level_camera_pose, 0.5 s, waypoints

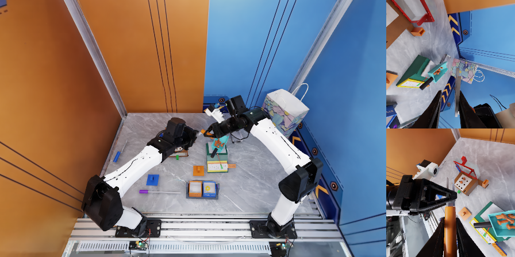R 66 590 464, -73 67 15, 58 49 65, 18. L 10 624 487, 57 52 63, 29 -85 44, 28. Camera 879, 0 76 64, 100 0 0
R516647366427567515558549565018 L503656372557552563529415544028

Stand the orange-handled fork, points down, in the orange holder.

R516647366427567514558550565000 L503654372557550565528414542000
